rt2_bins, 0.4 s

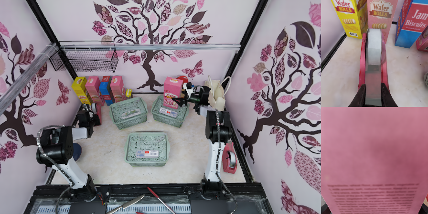R 536 -172 214, 36 93 -1, 93 -36 0, 90. L 455 397 82, 83 21 -52, 25 -97 0, 22. Camera -128 -59 891, 64 -1 -77, -1 -100 0

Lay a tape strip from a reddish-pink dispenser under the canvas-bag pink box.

0 128 128 128 128 128 128 0 134 129 147 131 115 128 255
